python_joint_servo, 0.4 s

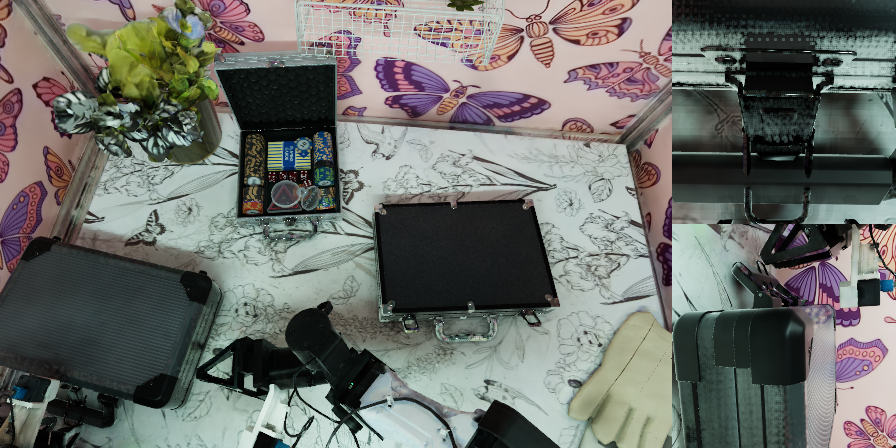R joints 55 116 56 39 -45 -99, 185 163 110, -20 95 -25, 7 27 96, 82. L joints 83 59 24 -56 27 90, 92 410 38, 46 -7 -88, -12 -99 1, 45. Camera 141 -17 775, 42 5 -91, 10 -100 -1
right.servo_j([0.958, 2.031, 0.976, 0.679, -0.786, -1.729])
right.gripper.move(0.082)
left.servo_j([1.452, 1.023, 0.417, -0.978, 0.465, 1.576])
left.gripper.move(0.045)

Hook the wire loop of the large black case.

right.servo_j([0.958, 2.031, 0.976, 0.675, -0.784, -1.733])
left.servo_j([1.455, 1.041, 0.370, -0.886, 0.469, 1.576])
left.gripper.move(0.044)
